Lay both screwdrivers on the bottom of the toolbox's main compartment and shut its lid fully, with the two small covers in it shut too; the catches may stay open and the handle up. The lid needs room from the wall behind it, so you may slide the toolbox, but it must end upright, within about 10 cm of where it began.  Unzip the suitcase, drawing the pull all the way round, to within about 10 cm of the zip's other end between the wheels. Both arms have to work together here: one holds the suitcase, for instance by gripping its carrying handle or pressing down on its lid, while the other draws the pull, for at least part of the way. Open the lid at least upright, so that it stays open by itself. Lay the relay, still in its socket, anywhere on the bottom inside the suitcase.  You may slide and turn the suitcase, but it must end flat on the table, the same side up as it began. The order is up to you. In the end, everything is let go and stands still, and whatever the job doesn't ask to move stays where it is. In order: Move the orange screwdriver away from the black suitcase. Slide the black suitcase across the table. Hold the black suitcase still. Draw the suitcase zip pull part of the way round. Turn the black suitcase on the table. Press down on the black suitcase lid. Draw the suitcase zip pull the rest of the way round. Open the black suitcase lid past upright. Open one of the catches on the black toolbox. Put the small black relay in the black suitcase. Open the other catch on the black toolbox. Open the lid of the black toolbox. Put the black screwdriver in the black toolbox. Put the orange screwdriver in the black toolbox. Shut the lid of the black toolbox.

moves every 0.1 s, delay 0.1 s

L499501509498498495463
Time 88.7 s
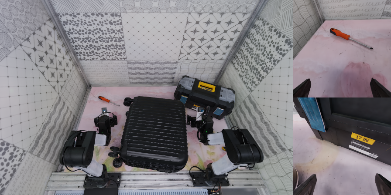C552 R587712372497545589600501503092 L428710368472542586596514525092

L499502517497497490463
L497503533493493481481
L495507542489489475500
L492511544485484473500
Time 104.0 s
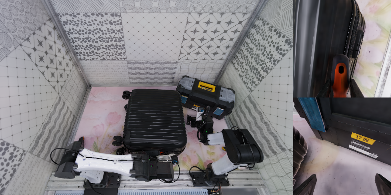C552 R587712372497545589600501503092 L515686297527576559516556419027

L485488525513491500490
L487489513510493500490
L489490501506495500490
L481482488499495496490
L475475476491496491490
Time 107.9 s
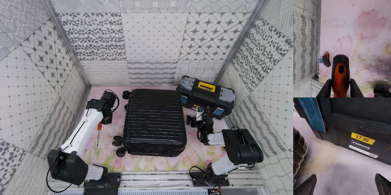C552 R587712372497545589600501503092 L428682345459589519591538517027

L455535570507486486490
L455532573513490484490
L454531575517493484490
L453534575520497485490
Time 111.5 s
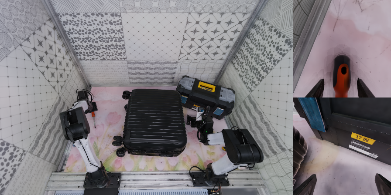C552 R587712372497545589600501503092 L393722388483589542593500538050

L501441497
L509431491500500502500
L517428484499500503500
L537439467494501505500
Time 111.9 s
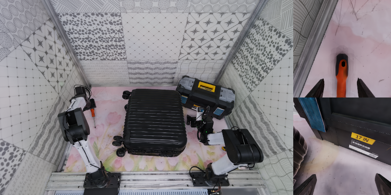C552 R587712372497545589600501503092 L393708388483589542593500538050

L554451453489501508500
L563461440485503511500
L561469429483504513500
L551472423484505515500
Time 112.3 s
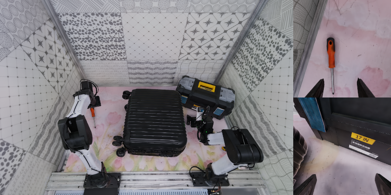C552 R587712372497545589600501503092 L414693377479591536595511529050

L545472421486506517500
L542467421491507515500
L540464423495508513500
L540460425501508508500
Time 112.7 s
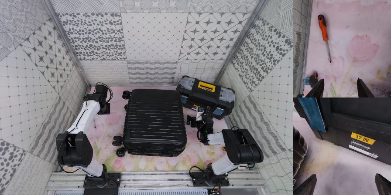C552 R587712372497545589600501503092 L432684356472591532596524514050

L538460427505507503500
L537462427509507497460
L537465427510507492460
L536473428510510488469
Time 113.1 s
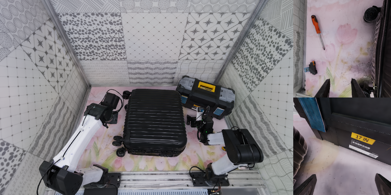C552 R587712372497545589600501503092 L450669336482587546598520501011

L536480430508513487489
L531493436505517491500
L528502444504520494500
L521511454504521500500
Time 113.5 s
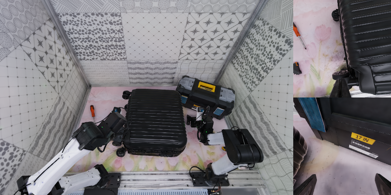C552 R587712372497545589600501503092 L466664315510583554597506474000

L518513461506521503500
L510511472507516504500
L504507482507511503500
L496503494506503502500
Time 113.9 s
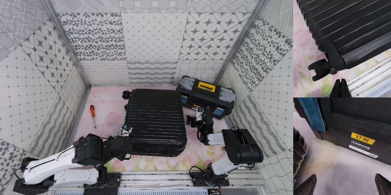C552 R587712372497545589600501503092 L475667302523582552586507450000

L492501501505499501500
L490500504504497501500
L490500504504497501500
L491500504503497501500
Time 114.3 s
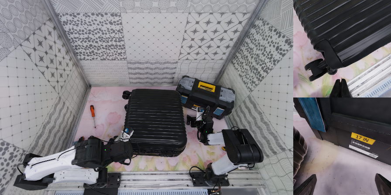C552 R587712372497545589600501503092 L475668301525581553585508448000

L491500503503497501500
L492500503503498501500
L494500502
L496500501
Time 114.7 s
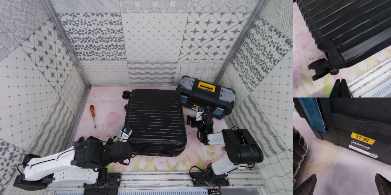C552 R587712372497545589600501503092 L473667302523580556586510450000

hold
hold
hold
hold
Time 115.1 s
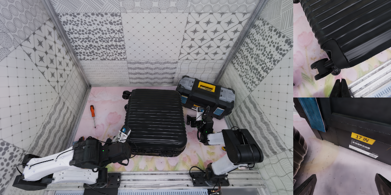C552 R587712372497545589600501503092 L472667302523579556586510451000

L501512500497501503500
L500523501494501506500
L501534501491502508500
L503538500489503508500
L506536500489505507500
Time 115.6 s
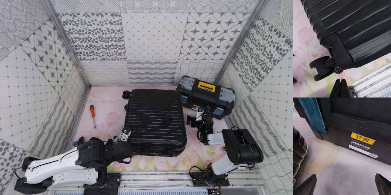C552 R587712372497545589600501503092 L470675303514583554587515452000

L507532501489505506500
L506524505492505504500
L504519507493504503500
L496509516498498500500
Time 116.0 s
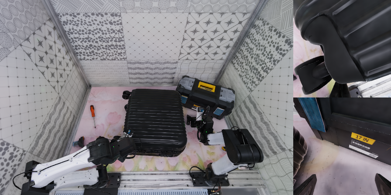C552 R587712372497545589600501503092 L469685305506589546585520451000

L489501524502493497500
L486497532502483488500
L481495538501476483500
L477493545502470478500
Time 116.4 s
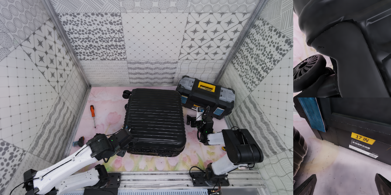C552 R587712372497545589600501503092 L464688313504590543594511467000

L480491548502469475500
R497499499500495496460 L485490552502469472500
R494498499500491493460 L489488557503470471500
R489495497502482485474 L491486562504479475500
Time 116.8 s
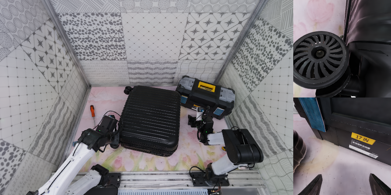C552 R587712372496546589600499505053 L453689322506592538599491506000

R483492495503474479494 L493480569508489479500
R480488492506468474500 L495475577514502484500
R477488490507464471500 L494474582517512490500
R475490487509462469500 L495476583518519493500
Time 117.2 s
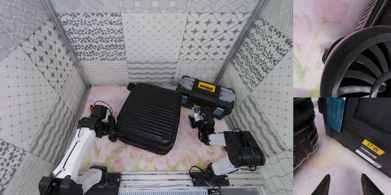C552 R582709371483543589593477529048 L447691334514594530596479521000

R474492484510462469500 L495476584519522495500
R474492482513461469500 L496477579519522496500
R474491480514461470500 L498477574519521496500
R474491478517462471500 L502478556519516496500
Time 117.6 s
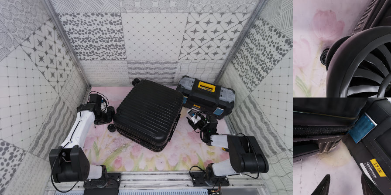C552 R576705368464540584567448553048 L443691351520594528597477506000

R474490476519462471500 L504478542518511496500
R475489475521463472500 L507482521513508495500
R476489474523463473500 L509486508508506494500
R477488472525464475500 L511480497508505493500
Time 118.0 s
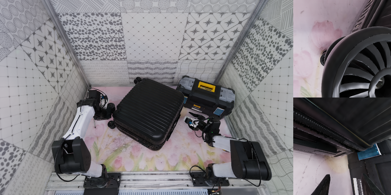C552 R571700363447535577529422556048 L442690354522593529597477499000

R477489470526464476500 L512473486508505492500
R478489469527466478500 L511455484514505492500
R479489469528467480500 L509443486518505492500
R483492472524473484500 L507445491519504493500
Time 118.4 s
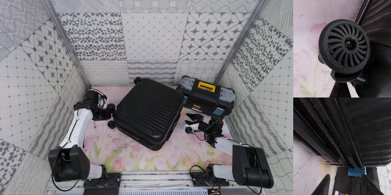C552 R566696357433530569498408538048 L443683350525590536597475496000

R486495475519478488500 L506450496517504494500
R490498481512485493500 L506464500513504495500
R493501487506490497500 L506476503509504495500
R496503490501494499500 L506484503506504496500
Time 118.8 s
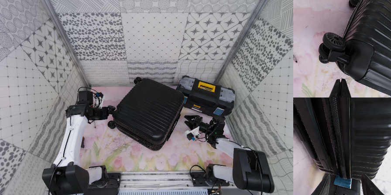C552 R563692352424525560481403516048 L444672348527584547596473493000

R497504492499496500500 L505486504505504496500
R498505493498497500500 L505486504505504496500
R498504494 L505486504506504496500
R499504494 L504488504505503497500
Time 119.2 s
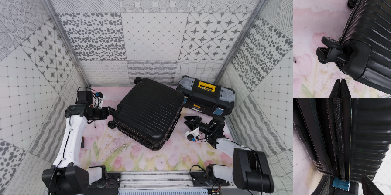C552 R562693352423525559480403514048 L444671348528583548596472491000

R499502496 L504492503504503498500
R500501497 L502493503503502499500
L501495502
L500497502
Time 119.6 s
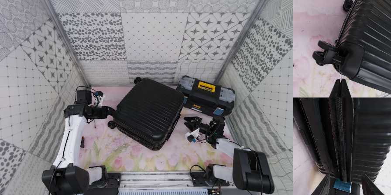C552 R562693350422525557480403516048 L445669348532581549595470488000

hold
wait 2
R497510504500502500500 L496506499502499495525
R494520507500503501500 L492512497504498490525
R489532509499502501500 L486525493509498482517
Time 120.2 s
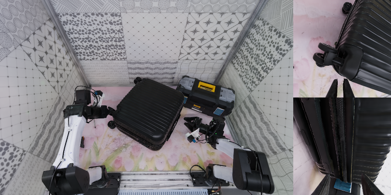C552 R562695350422526557480403516048 L444668349533579552594469488016

R485535511501501500500 L485533491513500475500
R480522520506501500500 L487536496523505475500
R477510527510501500500 L490533503532509478500
R480497529511503500500 L497528510538513488500
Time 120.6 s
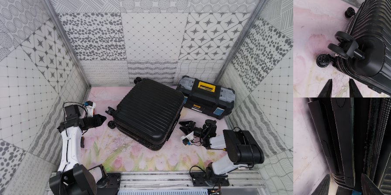C552 R555711350420529552480405523048 L435684344547561564584447489024

R484490530511504501500 L500522514541515496500
R491489520508503500500 L504516517541517504500
R496494509505500500500 L504516517539516509500
R496494507504499500460 L506513515538515514500
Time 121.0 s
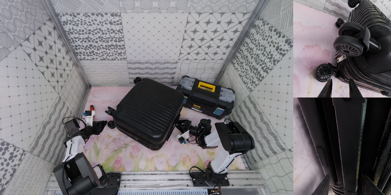C552 R552711354420527554480404518048 L435695347556536574580452463024

R496494508504500500460 L507511513537514516500
R496497507503500499472 L510507510535513517500
R497500506501501499478 L512505508534512517500
R497500506501501499478 L513501505529510515500
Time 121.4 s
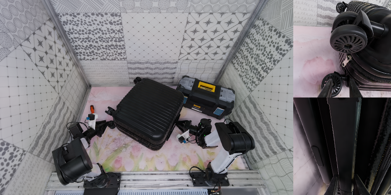C552 R551709354419525554480403515022 L436700351560522577580477444024

R497500506500501499478 L512499502524508513500
R497500506 L509496500516506509500
R498500506 L507497498510504505500
R497500506 L507501496504503502500
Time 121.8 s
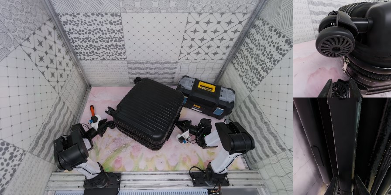C552 R551709354419525554480403515022 L437699353562513577578499437024

R497500506 L507505495
R498500506 L507508494498502498500
R497500506 L507509494497502498500
R497500506 L506509495497501498500
